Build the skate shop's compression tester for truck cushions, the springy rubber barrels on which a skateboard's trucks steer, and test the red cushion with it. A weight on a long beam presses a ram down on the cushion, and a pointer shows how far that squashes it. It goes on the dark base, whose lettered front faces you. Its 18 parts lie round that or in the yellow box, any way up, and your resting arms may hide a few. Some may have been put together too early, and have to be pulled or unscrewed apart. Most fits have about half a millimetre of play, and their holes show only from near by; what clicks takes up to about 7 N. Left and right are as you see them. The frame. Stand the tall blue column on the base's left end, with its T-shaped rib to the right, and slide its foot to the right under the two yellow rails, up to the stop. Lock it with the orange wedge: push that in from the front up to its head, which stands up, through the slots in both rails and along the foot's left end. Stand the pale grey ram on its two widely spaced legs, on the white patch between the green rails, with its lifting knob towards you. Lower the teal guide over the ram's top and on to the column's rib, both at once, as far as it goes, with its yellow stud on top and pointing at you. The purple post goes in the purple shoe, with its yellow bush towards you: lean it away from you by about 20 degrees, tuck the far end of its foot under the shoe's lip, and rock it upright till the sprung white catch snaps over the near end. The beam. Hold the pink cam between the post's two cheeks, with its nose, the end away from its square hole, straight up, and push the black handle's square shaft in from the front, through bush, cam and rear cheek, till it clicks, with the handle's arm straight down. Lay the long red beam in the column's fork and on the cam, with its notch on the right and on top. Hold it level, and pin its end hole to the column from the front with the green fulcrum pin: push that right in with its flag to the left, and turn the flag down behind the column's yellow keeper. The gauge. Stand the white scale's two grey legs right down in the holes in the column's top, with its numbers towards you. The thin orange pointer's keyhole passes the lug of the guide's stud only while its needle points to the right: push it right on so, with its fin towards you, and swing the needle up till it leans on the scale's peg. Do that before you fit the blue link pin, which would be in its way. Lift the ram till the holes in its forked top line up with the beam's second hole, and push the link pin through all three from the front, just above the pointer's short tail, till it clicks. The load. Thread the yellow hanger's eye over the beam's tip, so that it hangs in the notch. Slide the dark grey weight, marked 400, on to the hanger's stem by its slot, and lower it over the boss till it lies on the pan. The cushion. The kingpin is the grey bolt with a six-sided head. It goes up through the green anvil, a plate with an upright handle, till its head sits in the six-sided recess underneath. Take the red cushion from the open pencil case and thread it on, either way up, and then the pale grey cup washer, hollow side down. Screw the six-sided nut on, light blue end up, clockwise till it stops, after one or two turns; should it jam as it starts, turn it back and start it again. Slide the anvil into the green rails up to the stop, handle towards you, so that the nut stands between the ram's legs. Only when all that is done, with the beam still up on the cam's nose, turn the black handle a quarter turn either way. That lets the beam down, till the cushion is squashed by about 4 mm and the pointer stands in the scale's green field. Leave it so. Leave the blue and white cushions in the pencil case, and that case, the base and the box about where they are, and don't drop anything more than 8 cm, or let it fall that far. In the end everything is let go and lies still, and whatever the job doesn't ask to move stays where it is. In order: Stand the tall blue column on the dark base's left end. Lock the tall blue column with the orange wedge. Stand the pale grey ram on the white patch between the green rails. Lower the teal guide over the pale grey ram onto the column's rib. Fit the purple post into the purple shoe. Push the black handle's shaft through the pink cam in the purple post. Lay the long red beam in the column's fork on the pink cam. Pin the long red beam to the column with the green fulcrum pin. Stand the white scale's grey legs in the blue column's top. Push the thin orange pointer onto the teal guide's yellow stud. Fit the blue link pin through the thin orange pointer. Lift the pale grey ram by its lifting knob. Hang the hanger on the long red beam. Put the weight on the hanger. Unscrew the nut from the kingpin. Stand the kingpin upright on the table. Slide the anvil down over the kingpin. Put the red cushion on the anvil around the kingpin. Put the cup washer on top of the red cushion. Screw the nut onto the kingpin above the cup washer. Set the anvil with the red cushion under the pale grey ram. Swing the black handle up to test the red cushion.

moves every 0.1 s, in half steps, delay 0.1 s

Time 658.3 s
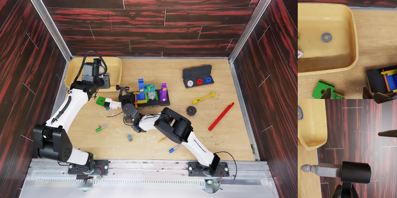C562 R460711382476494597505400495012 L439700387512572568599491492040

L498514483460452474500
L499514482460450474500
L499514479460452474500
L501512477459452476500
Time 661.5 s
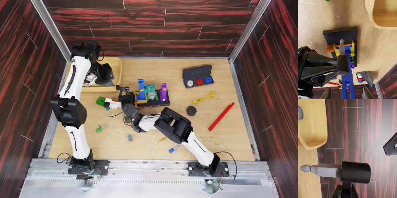C562 R461711382476494597505400495012 L451698381541591505500495600040

hold
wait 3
L507514502499500501500
L513528502496500501500
L515538502494500503500
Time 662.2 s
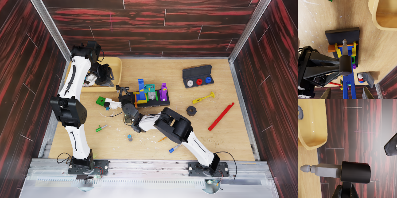C562 R461711382476494597505400495011 L451698380541591504500496600040

L513536502494500503500
L517534504
L515534505
L514536503
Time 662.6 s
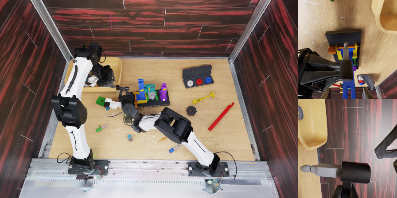C562 R461711382476494597505400495011 L452701380540591502499498600040

L514534503
L513530505
L514526503
L514524503
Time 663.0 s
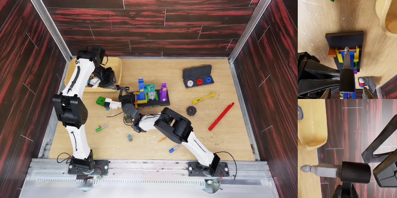C562 R461711382476494597505400495011 L453705380540591501499500600040

L511518503
L508512503
L506508503
L506506500
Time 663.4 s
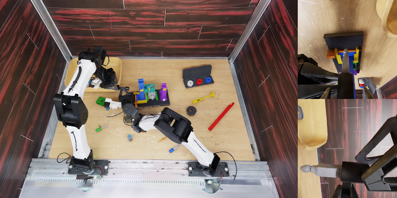C562 R461711382476494597505400495011 L454707380541591501499500600040

L504508499
L503506497
hold
hold
